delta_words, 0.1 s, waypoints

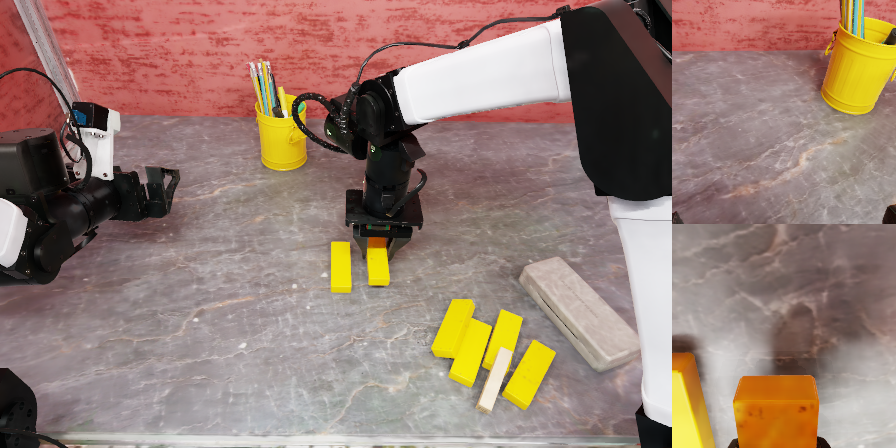R 71 460 439, 0 100 -1, 100 0 -1, 29. L -269 378 504, 22 30 93, 97 -11 -20, 90. Camera 495, 2 68 73, 100 -2 0

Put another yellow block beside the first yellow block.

R left 2 down 2 near 1 tipaway 0 close 10 L right 0
